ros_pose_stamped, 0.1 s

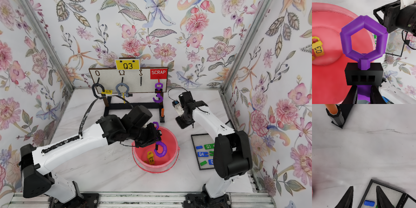R 367 -215 124, 34 2 -94, 50 -85 16, 35. L 201 -63 246, 19 -61 -76, 14 -75 64, 20. Camera -130 -55 880, 64 0 -77, 0 -100 1
right_pose: {position: {x: 0.3670, y: -0.2146, z: 0.1244}, orientation: {x: 0.948, y: 0.268, z: 0.166, w: 0.038}}
right_gripper: {position: 0.0352}
left_pose: {position: {x: 0.2009, y: -0.0635, z: 0.2461}, orientation: {x: 0.934, y: 0.098, z: 0.068, w: 0.336}}
left_gripper: {position: 0.0200}

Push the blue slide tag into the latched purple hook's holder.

right_pose: {position: {x: 0.3496, y: -0.2259, z: 0.1227}, orientation: {x: 0.902, y: 0.401, z: 0.163, w: 0.007}}
right_gripper: {position: 0.0358}
left_pose: {position: {x: 0.2010, y: -0.0635, z: 0.2458}, orientation: {x: 0.935, y: 0.098, z: 0.067, w: 0.335}}
left_gripper: {position: 0.0000}
